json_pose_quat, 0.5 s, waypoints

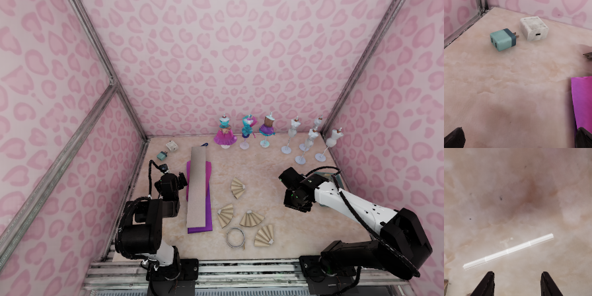R 221 -214 83, 18 -12 -98, -37 -93 5, 38. L 385 358 74, 84 26 -47, 34 -94 8, 93. Camera -105 90 878, 64 1 -77, -2 -100 -2
{"right": {"position": [0.221, -0.214, 0.083], "rotation": [0.045, 0.977, -0.183, 0.098], "gripper": 0.038}, "left": {"position": [0.385, 0.358, 0.074], "rotation": [0.056, -0.840, -0.166, -0.514], "gripper": 0.093}}

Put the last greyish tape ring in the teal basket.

{"right": {"position": [0.136, -0.031, 0.073], "rotation": [0.012, 0.998, 0.046, 0.038]}, "left": {"rotation": [0.056, -0.839, -0.166, -0.514]}}
